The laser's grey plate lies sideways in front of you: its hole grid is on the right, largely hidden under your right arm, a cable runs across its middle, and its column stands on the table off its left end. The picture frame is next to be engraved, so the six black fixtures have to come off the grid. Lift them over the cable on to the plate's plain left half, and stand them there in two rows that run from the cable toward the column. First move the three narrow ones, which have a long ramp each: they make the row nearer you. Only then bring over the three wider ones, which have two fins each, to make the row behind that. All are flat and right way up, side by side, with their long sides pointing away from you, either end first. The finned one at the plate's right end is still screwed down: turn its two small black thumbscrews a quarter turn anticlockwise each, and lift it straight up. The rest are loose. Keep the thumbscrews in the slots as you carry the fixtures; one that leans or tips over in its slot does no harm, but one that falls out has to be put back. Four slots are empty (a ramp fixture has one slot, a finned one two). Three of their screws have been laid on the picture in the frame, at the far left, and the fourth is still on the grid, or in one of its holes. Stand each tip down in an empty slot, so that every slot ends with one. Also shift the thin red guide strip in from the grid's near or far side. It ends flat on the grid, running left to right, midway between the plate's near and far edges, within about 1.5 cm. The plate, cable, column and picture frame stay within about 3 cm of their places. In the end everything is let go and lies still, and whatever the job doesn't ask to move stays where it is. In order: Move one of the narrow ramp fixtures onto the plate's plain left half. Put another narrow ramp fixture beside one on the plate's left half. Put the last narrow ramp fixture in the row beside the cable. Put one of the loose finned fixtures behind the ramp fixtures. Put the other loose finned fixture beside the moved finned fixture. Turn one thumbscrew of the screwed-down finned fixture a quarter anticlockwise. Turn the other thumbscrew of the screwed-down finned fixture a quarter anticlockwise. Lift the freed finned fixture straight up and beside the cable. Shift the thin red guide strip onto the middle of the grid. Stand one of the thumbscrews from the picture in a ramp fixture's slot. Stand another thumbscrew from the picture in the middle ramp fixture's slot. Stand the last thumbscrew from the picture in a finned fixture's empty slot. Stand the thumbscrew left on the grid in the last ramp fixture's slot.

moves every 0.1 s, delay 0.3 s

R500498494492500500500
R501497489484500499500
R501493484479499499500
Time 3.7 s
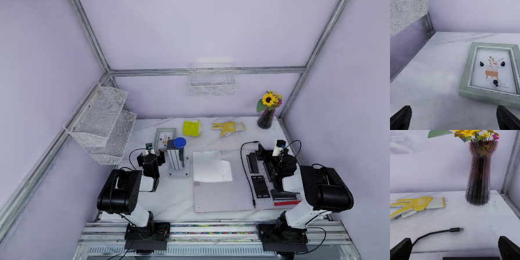C550 R600687379499510600600501501094 L431697377470537588595512527095

R501494483475499499500
R501508481469499499500
R500518477465499500500
R500520474464499500500
R501516472465499499500
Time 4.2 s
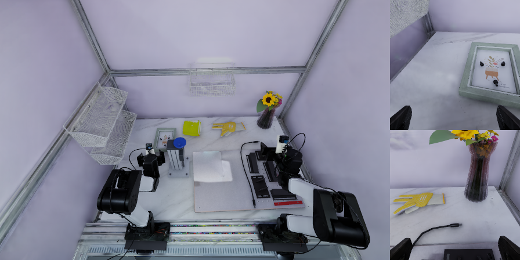C550 R601680375500523597600500500094 L431697377470537588595512527095

R501511471466499499500
R501506469467499499500
R502504468468499499500
R502505467468499499500
R502508467467500498500
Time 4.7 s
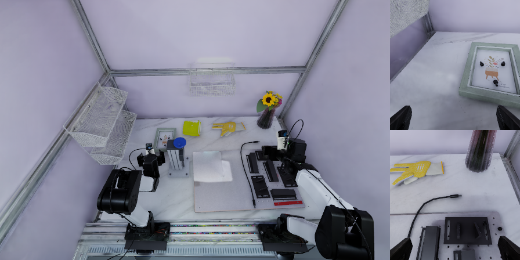C550 R600682368498560580600501502094 L431697377470537588595512527095

R502508466467500498500
R502505467469499498500
R502502468472499498500
R501502471476499499500
R500501474479499499500
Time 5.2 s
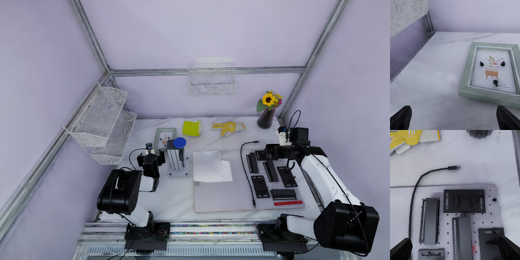C550 R602680361499583555600500502094 L431697377470537588595512527095

R500500476481499499500
R500498479483499499500
R500498481486499499500
R499498483487498499500
R499498484488498499500
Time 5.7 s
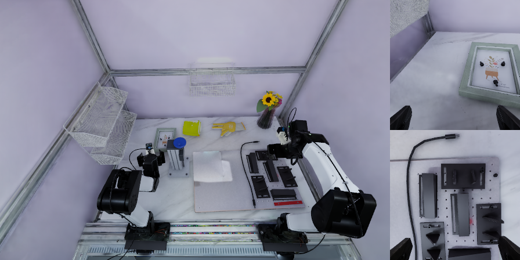C550 R602680355499593536600501502094 L431697377470537588595512527095

R499497488491498499500
R499498491494498499500
R498498492496499499500
R498498494497499499500
R498497496
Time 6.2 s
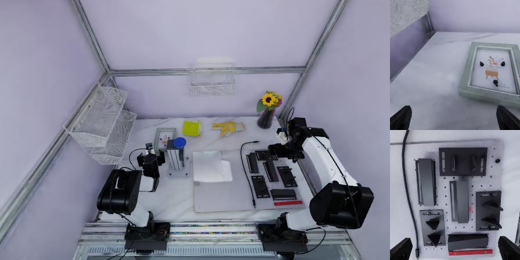C550 R602679351499597524600501502094 L431697377470537588595512527095

R499497497
R500498498
hold
hold
hold
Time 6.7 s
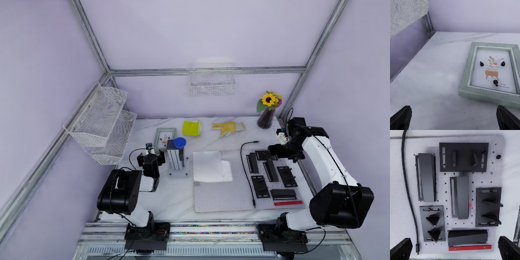C550 R602679350499598522600500503094 L431697377470537588595512527095

hold
hold
R494511509498500500460
R487522517496501500460
R485526521495501501472
R484528525495503500492
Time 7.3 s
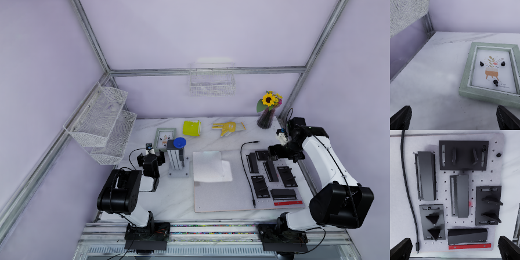C550 R602679349500598521600499504075 L431697377470537588595512527095

R485526527497505500500
R486523527498505500500
R485525526497505500500
R486525525497505500500
R486525524497505500500
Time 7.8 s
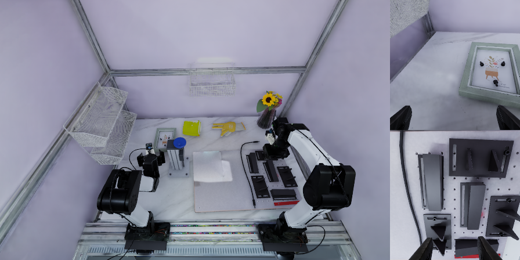C550 R595690356499599511600500506048 L431697377470537588595512527095

R491516516499505500500
R494513514499505500500
R494511512499504500500
R494512513498503500500
R493514510497503499500
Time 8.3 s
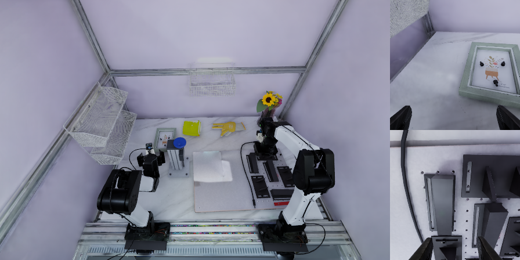C550 R589700365499600505600501503048 L431697377470537588595512527095

R495511508498503499500
R497508505498503500500
R498507504499503500500
R498507505499503500500
R497508505498503500500
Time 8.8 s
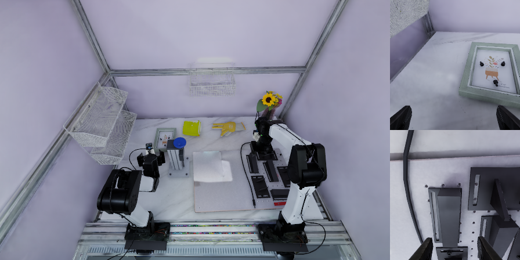C550 R586704369500600503600500502048 L431697377470537588595512527095

R496509505
R497507503
R499504500
R500502500
hold
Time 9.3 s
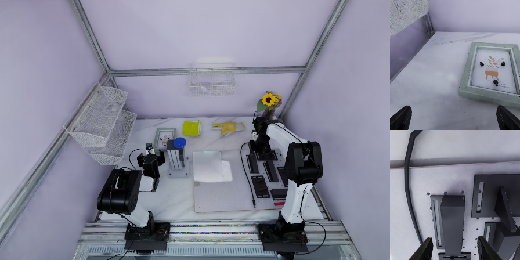C550 R585706371500600502600500501048 L431697377470537588595512527095

R500502500
R500502500
R500502500
hold
hold
hold
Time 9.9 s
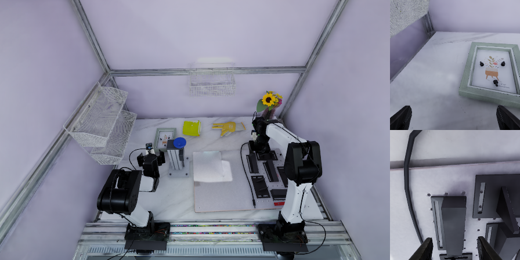C550 R585707371500600501600500500048 L431697377470537588595512527095

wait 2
R499506499
R498511498
R498511497
R499514495
R500514495
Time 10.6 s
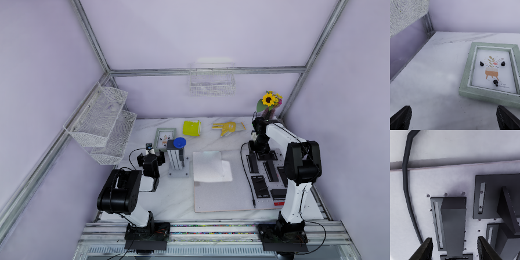C550 R585707371500600501600500499048 L431697377470537588595512527095

R500515496
R500515496
R500514496
R500514496
R500513495
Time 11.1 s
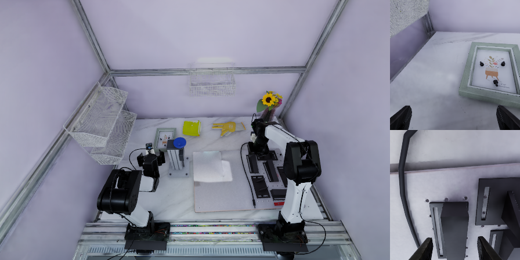C550 R585711371500600502600500499048 L431697377470537588595512527095

R500511495
R500508495
R500506495
R500506495
R500506494
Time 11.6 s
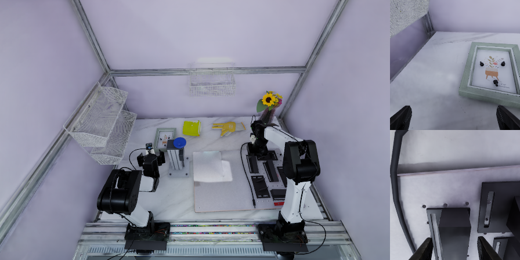C550 R585714371500600502600500499048 L431697377470537588595512527095

R500506494
R500505495
R500502497
hold
hold
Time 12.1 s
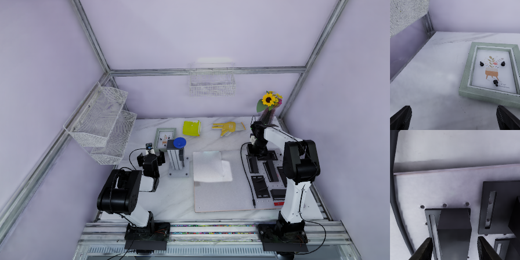C550 R585715370500600501600500499048 L431697377470537588595512527095

hold
hold
hold
R500500500500500500472
R500500500500500500472
R500500500500500500485
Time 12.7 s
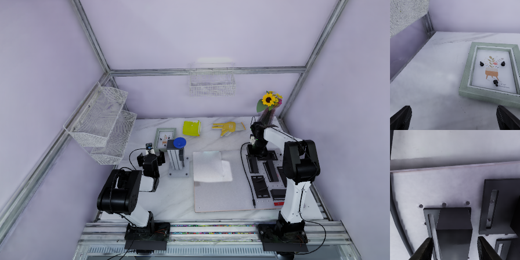C550 R585715370500600501600500499048 L431697377470537588595512527095

R500500500500500500491
R500499500500500500491
R500500500500500500491
R500498500
R500496500
R500492500
R500488500
R494478496
R487467494
R476467487502499500490
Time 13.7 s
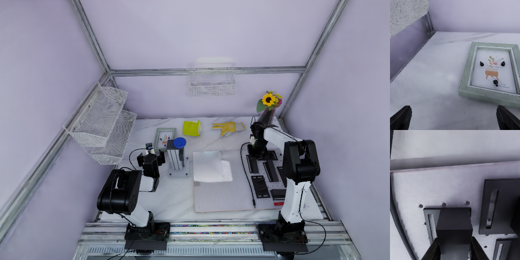C550 R585715370500600500600500499029 L431697377470537588595512527095

R469468482503499500490
R471473481504500500490
R471481477
R471487475
R469488475502502500490
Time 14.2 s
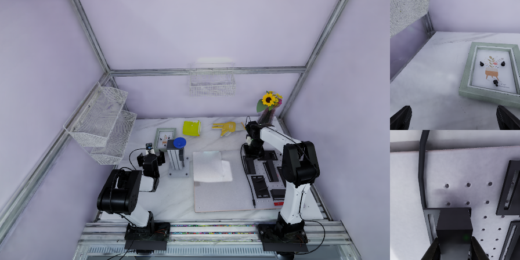C550 R575709365500600500600500503029 L431697377470537588595512527095

R467487477503502500490
R467486479504502501490
R467487480504503501490
R467488479504503501490
R466488479504503501490
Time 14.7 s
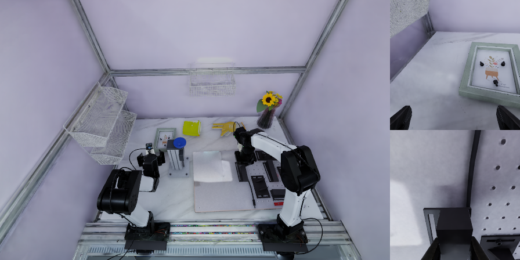C550 R561709353501600497600499505029 L431697377470537588595512527095

R466488479504503501490
R466487480504504502490
R466487480504504502490
R467487480504504502490
R466487479504503502490
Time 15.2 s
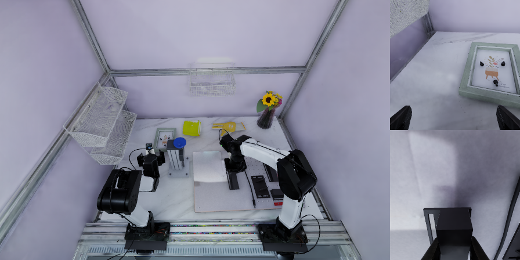C550 R548709344502600497600498507029 L431697377470537588595512527095

R465487480504503502490
R464487481504504502490
R465491484504504502490
R469496487503504501490
R475502489502504500490
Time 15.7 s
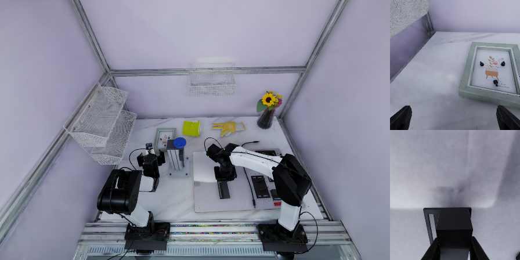C550 R532708332502600498600498508029 L431697377470537588595512527095

R484502496502504500490
R489504501502503501490
R491505504503503502490
R492508504503502501490
R493510502
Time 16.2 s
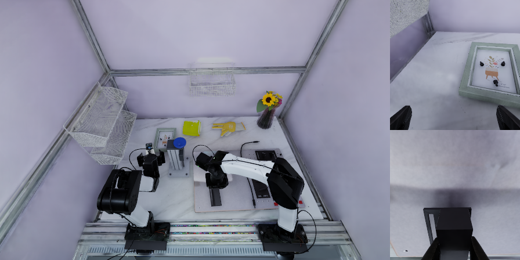C550 R523709326502600499600498507029 L431697377470537588595512527095

R496511501
R498507502
R500506503
R500507504
R501509503
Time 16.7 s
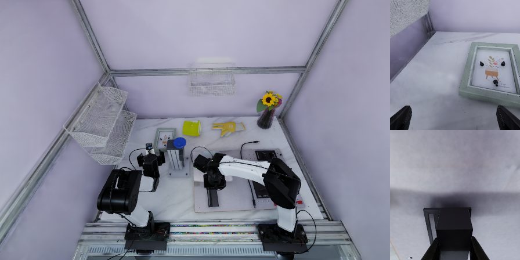C550 R521712326501600500600499505029 L431697377470537588595512527095

R501508503
R501505503
R500502503
R500502503
R500502504
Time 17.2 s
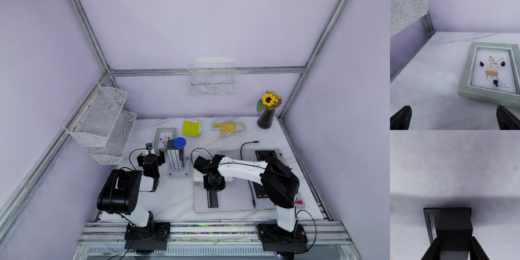C550 R521715325501600500600499505029 L431697377470537588595512527095

R500502504
R501502503
R501502503
R501502503
R501501502
R501501502
R501501502
R501501502
R501501502
R501501502
R501501502500500500516
R501501501500500500516
R500500500500500500512
R501496497
R500494497
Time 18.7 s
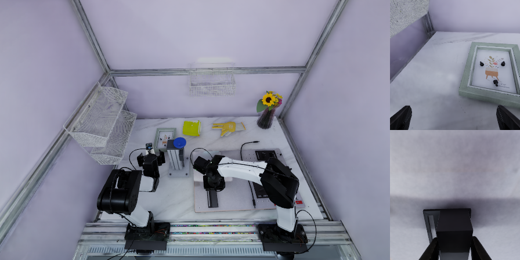C550 R520716327502600502600498505043 L431697377470537588595512527095

R499494497
R500478497
R501462498
R511456503
R520454508500500504500
R534468510
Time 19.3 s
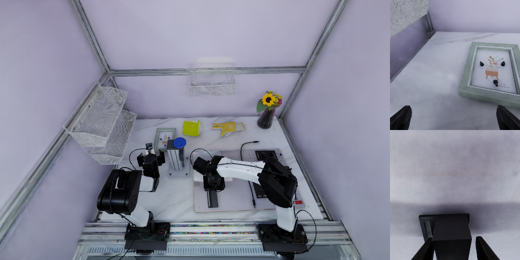C550 R521716326504600501600496505044 L431697377470537588595512527095

R540482511
R543494509498496500500
R529497504498495500500
R526495505499494502500
R528494508500494503500
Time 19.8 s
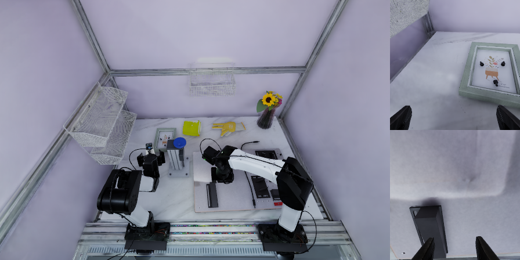C550 R532705332502600502600498500044 L431697377470537588595512527095

R534495511500495503500
R526494512501496504500
R525495512502495504500
R526496512502494504500
R533496513502494504500
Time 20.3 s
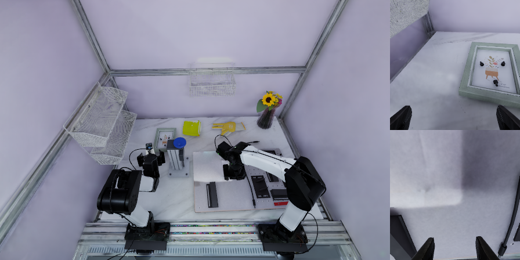C550 R547706335504600499600496500044 L431697377470537588595512527095

R525495512502495503500
R524495512502494503500
R525496513502494503500
R533497515502494503500
R527496512502495503500
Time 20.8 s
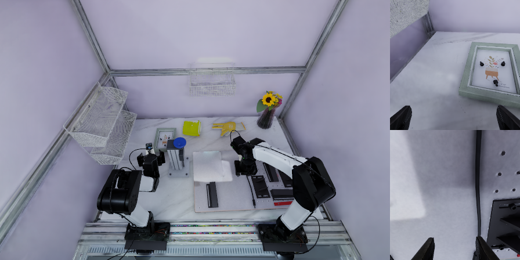C550 R561706340503600499600497500044 L431697377470537588595512527095

R525496512503494503500
R526496513503494503500
R533497516503494503500
R526496513503495503500
R525497514503494503500
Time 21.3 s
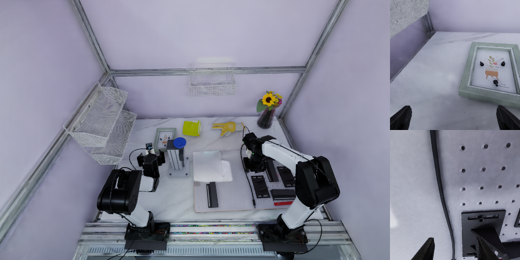C550 R575707345503600498600497501044 L431697377470537588595512527095

R526498516502494502500
R533499520502494502500
R526499519502495502500
R523500517502494502500
R520499515502494502500
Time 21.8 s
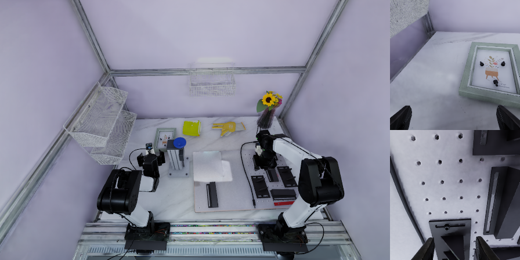C550 R588707348502600499600498501044 L431697377470537588595512527095

R520499516502495502500
R518499516502496502500
R513499514502495502500
R508499512502495502500
R507499511501496502500
